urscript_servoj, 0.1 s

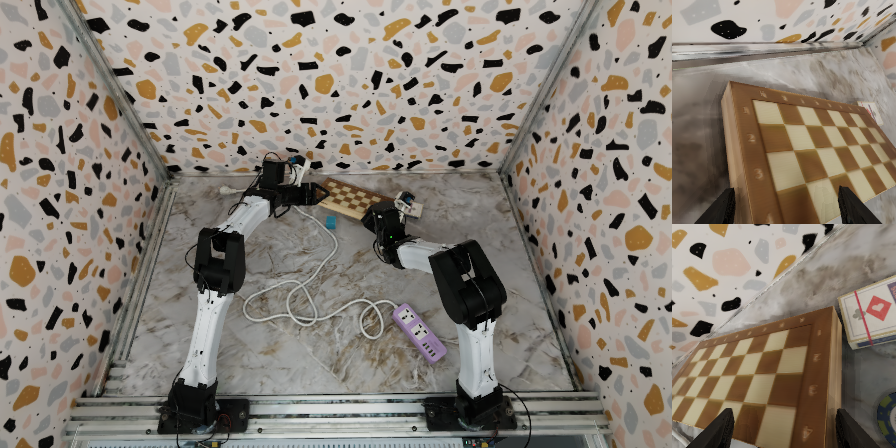R joints 23 120 69 18 17 50, 525 -134 68, 85 4 -52, -29 -79 -54, 67. L joints -14 152 127 -16 39 -15, 612 49 63, 43 -75 -51, -45 -66 60, 67. Camera -122 -4 964, 57 0 -82, -1 -100 -1
servoj([0.3950, 2.0975, 1.2012, 0.3206, 0.3008, 0.8805]) # right
rq_move(77) # right
servoj([-0.2412, 2.6488, 2.2128, -0.2785, 0.6796, -0.2607]) # left
rq_move(77) # left

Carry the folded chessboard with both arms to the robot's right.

servoj([0.4058, 2.0602, 1.2239, 0.3093, 0.2929, 0.8940]) # right
rq_move(78) # right
servoj([-0.2465, 2.6071, 2.1929, -0.2510, 0.6804, -0.2545]) # left
